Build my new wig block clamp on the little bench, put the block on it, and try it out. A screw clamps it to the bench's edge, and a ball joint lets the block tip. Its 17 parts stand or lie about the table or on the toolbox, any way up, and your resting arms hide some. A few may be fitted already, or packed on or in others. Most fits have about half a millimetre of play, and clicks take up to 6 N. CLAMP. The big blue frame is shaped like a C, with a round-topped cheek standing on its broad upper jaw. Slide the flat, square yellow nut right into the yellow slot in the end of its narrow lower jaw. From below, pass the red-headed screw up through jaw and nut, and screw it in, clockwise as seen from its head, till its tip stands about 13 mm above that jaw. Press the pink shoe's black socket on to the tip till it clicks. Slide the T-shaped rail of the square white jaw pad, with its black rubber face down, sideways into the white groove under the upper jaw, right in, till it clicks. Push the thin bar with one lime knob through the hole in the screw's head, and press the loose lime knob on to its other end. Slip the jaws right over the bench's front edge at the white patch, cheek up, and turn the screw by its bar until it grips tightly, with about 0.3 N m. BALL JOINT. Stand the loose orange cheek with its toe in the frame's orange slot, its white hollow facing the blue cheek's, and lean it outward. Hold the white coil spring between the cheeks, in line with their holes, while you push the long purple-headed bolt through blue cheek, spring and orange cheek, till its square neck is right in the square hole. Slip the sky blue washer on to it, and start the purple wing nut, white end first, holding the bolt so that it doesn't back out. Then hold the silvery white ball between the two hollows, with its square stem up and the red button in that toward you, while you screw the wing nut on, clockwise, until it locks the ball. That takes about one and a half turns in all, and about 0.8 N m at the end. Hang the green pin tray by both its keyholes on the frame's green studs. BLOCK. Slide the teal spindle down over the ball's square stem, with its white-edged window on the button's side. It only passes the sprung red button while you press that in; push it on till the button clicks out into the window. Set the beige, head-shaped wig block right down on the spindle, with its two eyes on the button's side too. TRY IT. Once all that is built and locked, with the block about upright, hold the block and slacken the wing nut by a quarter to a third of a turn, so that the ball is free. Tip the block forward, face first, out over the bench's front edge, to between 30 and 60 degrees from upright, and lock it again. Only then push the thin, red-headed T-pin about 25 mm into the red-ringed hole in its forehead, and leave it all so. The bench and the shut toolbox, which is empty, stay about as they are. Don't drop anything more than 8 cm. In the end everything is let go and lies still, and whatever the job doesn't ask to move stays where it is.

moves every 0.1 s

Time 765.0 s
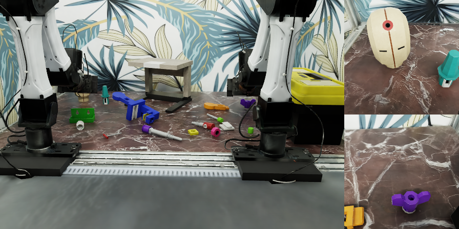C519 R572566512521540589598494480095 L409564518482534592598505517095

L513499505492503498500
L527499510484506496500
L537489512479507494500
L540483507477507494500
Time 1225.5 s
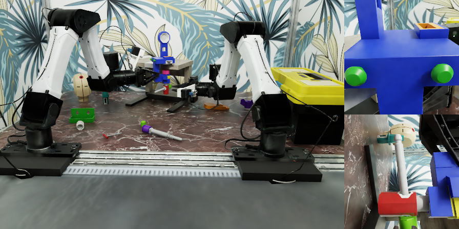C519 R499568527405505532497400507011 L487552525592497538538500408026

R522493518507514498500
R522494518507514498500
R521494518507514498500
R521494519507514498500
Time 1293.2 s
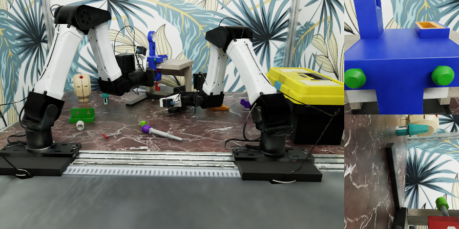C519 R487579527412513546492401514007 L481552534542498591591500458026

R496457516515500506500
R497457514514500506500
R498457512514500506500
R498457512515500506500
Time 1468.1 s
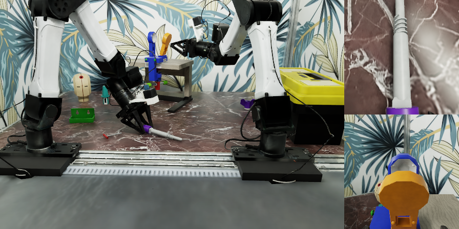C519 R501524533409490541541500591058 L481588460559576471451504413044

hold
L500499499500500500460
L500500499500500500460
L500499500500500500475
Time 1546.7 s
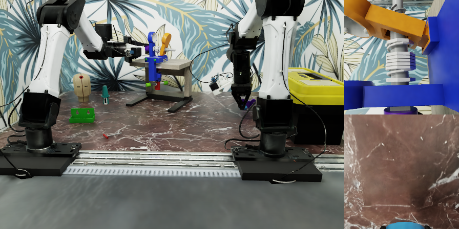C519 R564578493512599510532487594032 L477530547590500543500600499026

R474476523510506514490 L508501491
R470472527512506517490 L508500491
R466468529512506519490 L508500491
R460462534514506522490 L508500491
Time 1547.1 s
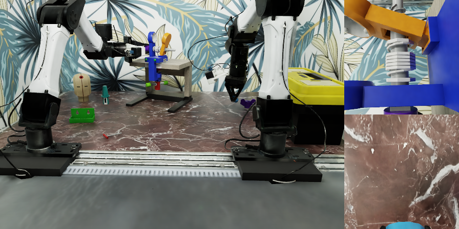C519 R557571502498598520540483590032 L477530547590500543500600499026

R457458536515505524490 L508501491
R456456534514504526490 L507500491
R456454532513503527490 L507500491
R456453531512502528490 L507500491
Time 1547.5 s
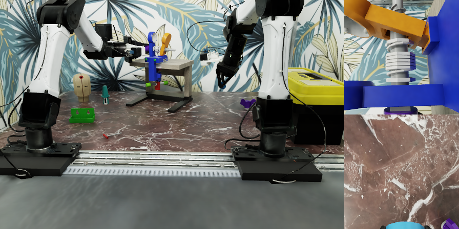C519 R546560512479592533548480585032 L477530547590500543500600499026

R456453529512501528490 L507500491
R458456526511500529490 L508500491
R461458524510499529490 L508500491
R462456522510497529490 L507501491
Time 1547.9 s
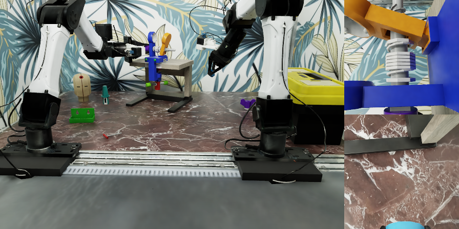C519 R536550519458581542554485583032 L477530547590500543500600499026

R463452521510495529490 L507500491
R465448518510494529490 L507500490
R466445516511492529490 L508500490
R468444511510491529490 L507501490
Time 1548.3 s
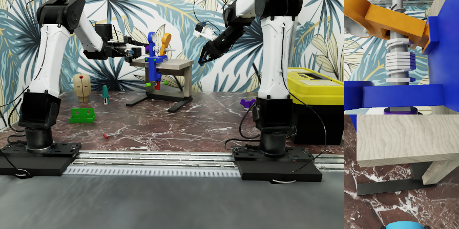C519 R527540524439565545553492585032 L477530547590500543500600499026

R470442509510489529490 L507501491
R473443507510489527490 L507501490
R475445506510488525490 L507500491
R473458507510490520490 L507500490
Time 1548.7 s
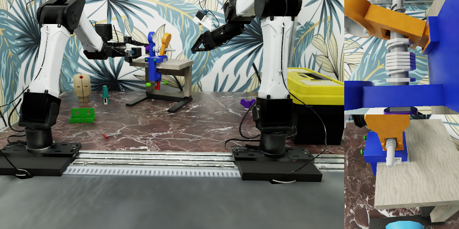C519 R519528526422546543547498588032 L477530547590500543500600499026

R471470510510491516490 L507501490
R473485510507494511490 L507501491
R475495507504495508490 L507501490
R479500504502496506490 L507501490
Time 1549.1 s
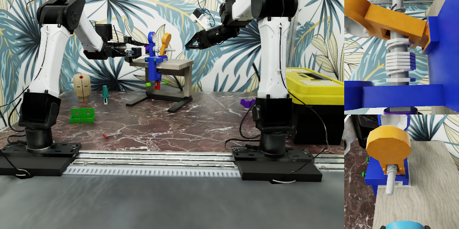C519 R513527530417537541544498590032 L477530547590500543500600499026

R486498501502497505490 L507501490
R488499500502498504490 L507501490
R488500499501498503490 L507501490
R487501499501498503490 L507500490
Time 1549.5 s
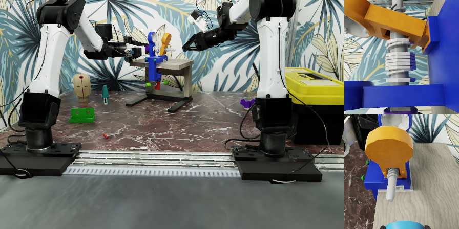C519 R511528530416536541543499590032 L477530547590500543500600499026

R488503499500498502490 L507500490
R489504499 L507500490
R490504500 L507501490
R491502500 L507500490
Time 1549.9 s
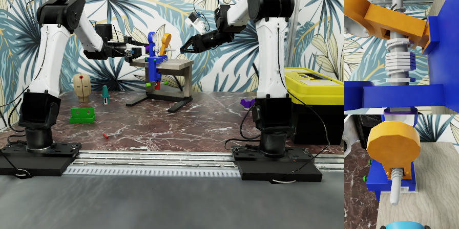C519 R509530530415536539542500591032 L477530547590500543500600499026

R493500500 L507501490
R495498500 L507501490
R496497500 L507500490
R496497500 L507501490
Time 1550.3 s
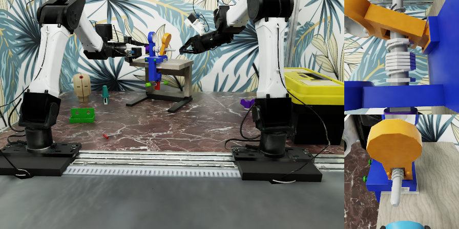C519 R508530530415536539542500591032 L477530547590500543500600499026

R496498500 L507500490
R496498499 L507501490
R498498499 L507501490
R499498500 L507501490
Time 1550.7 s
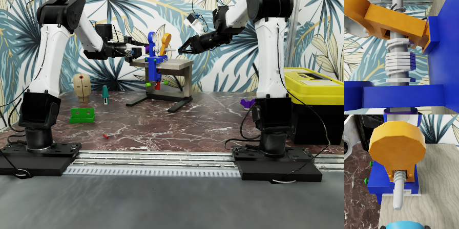C519 R507530530415535539542500591032 L477530547590500543500600499026

R500498500 L507500490
R500498500 L507501490
L507501490
L507500490
L507501490
L507501491499502501500
L507501493500504500500
L507501493500504500500
L508500492500504500500
L508500492500504500500
L507500492500504500500
L508500492500504500500
L508500492500504500500
L507500493500504500500
L507501493500503500500
L507500493500504500500
L507500493500503500500
L507501493500503500500
L507501493500504500500
L507501493500504500500
L507500493500504500500
L507500493500503500500
L507500493500503500490
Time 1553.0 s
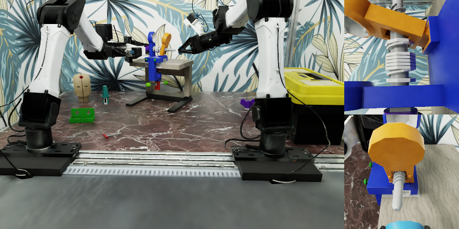C519 R507530530415535540542500591032 L477530547590500543501600499026

L507501493500504500490
L507501493500504500490
L507501493500503500490
L507501493500503500490
L507500493500504500490
L507500493500504500490
L505500495500501500490
L503500497500499500490
L501500498500497500490
L500500499500496500490
L499500499500495500490
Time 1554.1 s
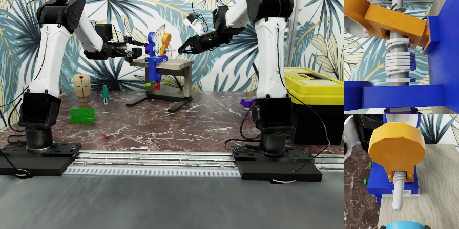C519 R507530530415535540542500591032 L477530547590500543501600499026

L498500500500494500490
L500500498499495500490
L503500496499497501490
L504501496498497501490
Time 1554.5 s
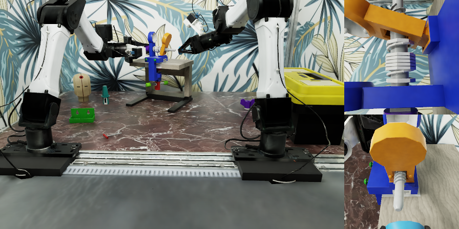C519 R507530530415535540542500591032 L477530547590499544501600500026

L505501495498497501490
L506501494
L506501494
L506501494
L506501494
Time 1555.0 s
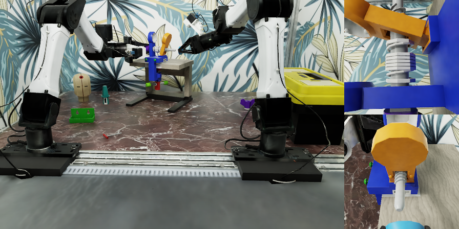C519 R507530530415535540542500591032 L477530547589499545501600500026

L506501494
L506501494
L506501494
L506501494
L506501494
L506501494
L506501494
L506501494
L506501494
L506501494
L506500493500499500490
L506498493502499499490
L507499492503500499490
L507499492503500499490
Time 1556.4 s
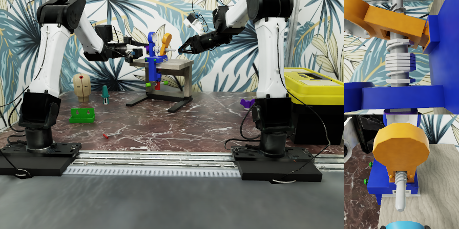C519 R507530530415535540542500591032 L477530547589498546501600502026

L506500492503501499490
L506500491504502498490
L507502491503502498490
L507504491503502499490
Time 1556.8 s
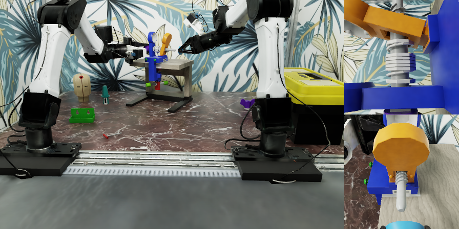C519 R507530530415535540542500591032 L477529547588496547503600504026

L507504491
L507504491
L507504491
L507504491
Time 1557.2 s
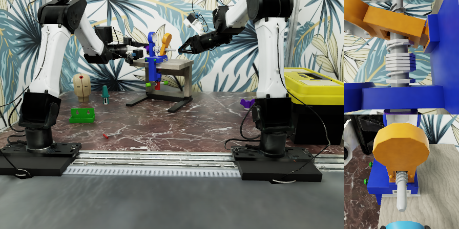C519 R507530530415535540542500591032 L477529547588495547503600505026

L507504491
L507504492500503500490
L506505493499503500490
L506504493499504501490
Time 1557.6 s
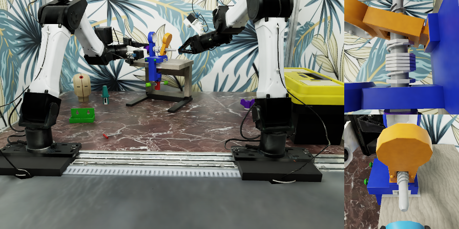C519 R507530530415535540542500591032 L476529547587493549504600507026

L506504493498504501490
L506504493498504501490
L506504493498504501490
L505504494498504501490
L505504494498504501490
L505504494498504501490
L505504494498504501490
L505504494498504501490
L505504494498504501490
L507504493498504501490
L509504493498503501490
L511503492498504501490
L513502491498504501490
L513503491498504501490
L513503491498504501490
L512503492498504501490
L513503491498504501490
L513503491498504501490
L513502491498504501490
L513502491498504501490
L513502491498504501490
L513503491498504501490
L513503492498504501490
L513503491498504501490
L513502491498504501490
L513503491498504501490
L513503491498504501490
L513503492498504501490
L512504492497505502490
L511504492495505502490
L511505492495506502490
L511504492494506503490
L511503492494506503490
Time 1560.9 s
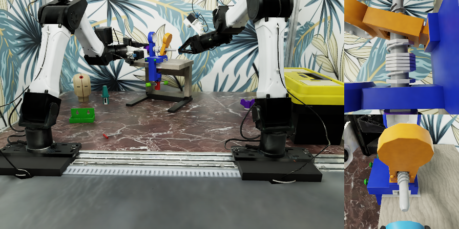C519 R507530530415535540542500591032 L476529547587493549504600507026

L511502492494506503490
L511502492495506503490
L511502492495506502490
L511502492496506502490
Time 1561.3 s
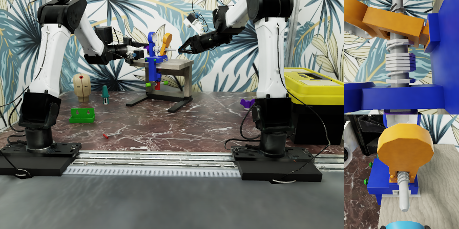C519 R507530530415535540542500591032 L476529547587494549503600506026

L511502492496506502490
L511502492496506502490
L511502492496506502490
L511502492496506502490
L511502492496506502490
L511502492496506502490
L511502492496506502490
L511502492496506502490
L511502492496506502490
L511502492496506502490
L511502492496506502490
L511502492496506502490
L512500491497506502490
L514497489499506501490
L514496488500506501490
L514495487501506501490
L514494486501506500490
L515494484502506500490
L515494485502506500490
L515494485501506501490
L515494485501507501490
